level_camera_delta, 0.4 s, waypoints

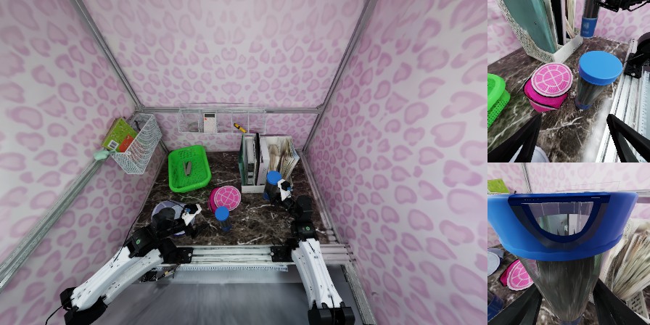R 139 642 367, -54 11 83, 84 1 54, 62. L -203 704 242, 72 50 49, 56 1 -83, 91. Camera 885, -1 77 64, 100 1 0

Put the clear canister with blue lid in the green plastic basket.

R500500500500500500459 L515500469498507500501
